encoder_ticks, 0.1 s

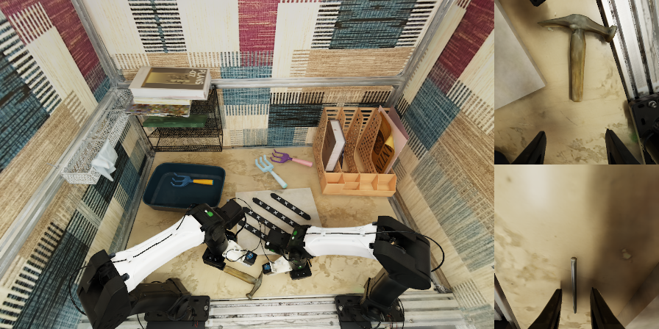R joints 64 97 52 -50 4 -35, 120 -90 18, 1 -12 -99, 99 16 0, 29. L joints -44 69 52 -71 7 68, 123 156 120, -7 -12 -99, -93 37 2, 57. Camera -137 74 885, 65 1 -76, 0 -100 -1
2776,3149,2638,1477,2097,1645,29,1543,2834,2645,1245,2124,2818,57

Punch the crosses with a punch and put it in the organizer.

2774,3159,2608,1523,2097,1637,0,1543,2834,2645,1246,2124,2818,56
